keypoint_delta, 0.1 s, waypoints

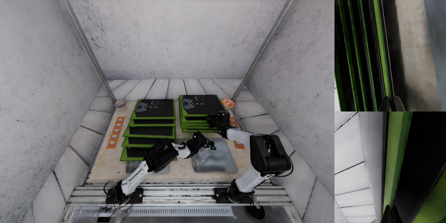R 308 686 541, -20 50 84, 8 87 -49, 4. L 238 765 444, 38 35 86, -12 93 -34, 5. Camera 801, 0 75 66, 100 1 0

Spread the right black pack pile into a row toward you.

R501500499504506497503498502 L504494460501497500500506498
